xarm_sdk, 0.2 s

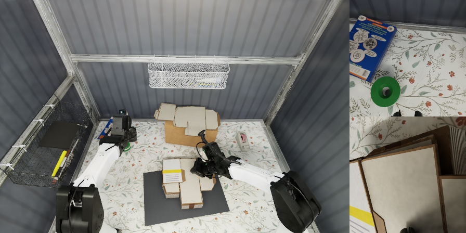R 329 -10 85, 24 58 -78, -11 -78 -61, 0. L 454 323 213, 74 14 -66, 17 -99 -2, 11. Camera -84 62 902, 69 3 -72, 4 -100 0
right.set_servo_cartesian([329.1, -9.7, 84.8, -141.9, -7.5, -13.5])
right.set_gripper_position(0)
left.set_servo_cartesian([454.5, 322.6, 213.1, -178.3, -49.0, 8.5])
left.set_gripper_position(101)

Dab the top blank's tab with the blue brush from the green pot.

right.set_servo_cartesian([326.5, -11.8, 78.2, -143.3, -6.6, -13.7])
left.set_servo_cartesian([481.8, 343.0, 235.0, -179.3, -54.4, 5.6])
left.set_gripper_position(0)
